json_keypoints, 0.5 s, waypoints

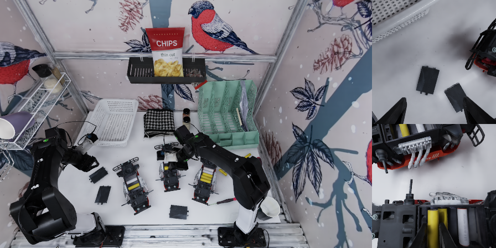R 263 15 129, -10 57 -82, 98 18 0, 14. L 272 379 159, 33 -21 -92, -49 -87 2, 70. Camera -117 -41 903, 64 -2 -77, 1 -100 3
{"right": {"points": [275.4, -52.8, 226.7, 246.3, 12.1, 128.5, 279.5, 18.1, 128.5]}, "left": {"points": [232.8, 403.8, 269.6, 250.1, 340.2, 159.8, 294.4, 418.1, 158.1]}}

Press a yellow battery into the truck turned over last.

{"right": {"points": [276.2, -52.8, 222.5, 240.0, 11.1, 124.7, 285.8, 19.8, 124.6]}, "left": {"points": [232.8, 403.8, 269.6, 250.0, 340.0, 159.8, 294.5, 418.2, 158.1]}}
